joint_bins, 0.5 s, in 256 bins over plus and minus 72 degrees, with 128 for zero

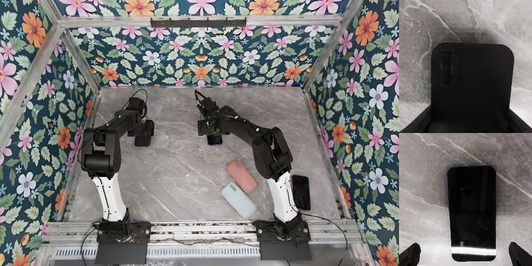R joints 34 125 100 -44 10 29, 431 -48 62, 36 4 -93, 6 -100 -2, 95. L joints -3 118 79 -33 -1 -4, 448 282 24, 30 1 -95, 1 -100 0, 75. Camera -121 10 970, 51 0 -86, -1 -100 -1

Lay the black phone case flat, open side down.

128 128 127 129 128 128 255 128 128 128 128 128 128 155
